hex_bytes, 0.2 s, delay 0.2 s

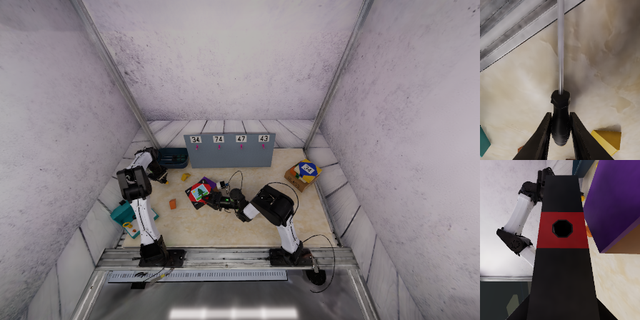R -186 751 384, -99 4 15, 5 100 5, 30. L -509 858 578, 0 100 -1, 45 1 89, 24. Camera 893, 0 75 66, 100 0 0

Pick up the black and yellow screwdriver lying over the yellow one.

800800800800800800FFF7D87E485A8117DA7F7FFF
